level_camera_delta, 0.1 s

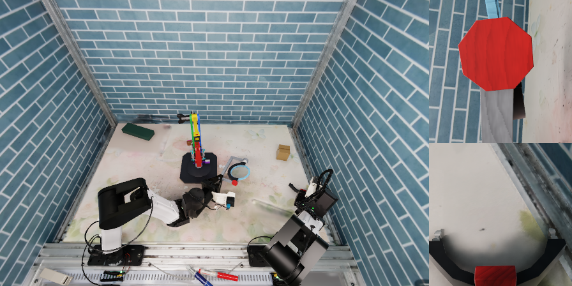R 417 791 381, 31 61 73, 92 0 -39, 48. L 34 721 422, 58 9 81, 7 98 -16, 12. Camera 861, 1 76 65, 100 -1 0

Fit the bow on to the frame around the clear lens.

R501502508501501501501 L500500500500500500488
